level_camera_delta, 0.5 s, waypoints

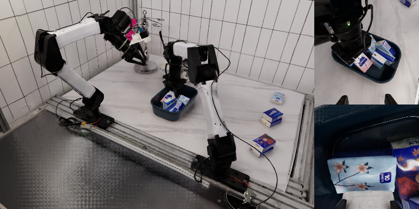R 84 662 992, -3 100 2, 66 3 -75, 44. L -57 473 965, 75 65 -8, -11 0 -99, 42. Camera 718, 0 59 81, 100 -1 0

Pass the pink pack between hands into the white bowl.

R498410500509500503489 L500500500500500500501
